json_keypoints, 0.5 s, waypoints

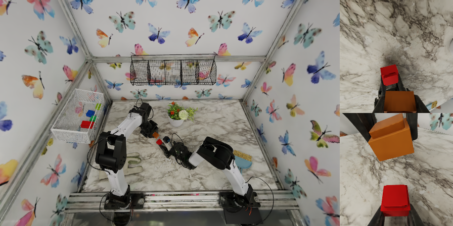R 320 115 30, 61 74 -28, 77 -63 0, 31. L 349 158 110, 6 -35 -94, 72 -64 28, 31. Camera -117 65 897, 63 -1 -78, -1 -100 0
{"right": {"points": [246.7, 25.4, 63.9, 300.1, 130.6, 30.4, 339.2, 98.6, 30.3]}, "left": {"points": [342.0, 199.2, 222.8, 367.7, 141.5, 117.6, 331.0, 173.9, 103.3]}}

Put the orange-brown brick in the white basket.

{"right": {"points": [250.3, 29.2, 66.6, 291.2, 137.8, 18.5, 348.6, 90.9, 18.5]}, "left": {"points": [342.2, 296.4, 375.0, 403.2, 257.0, 279.0, 397.7, 274.2, 270.5]}}
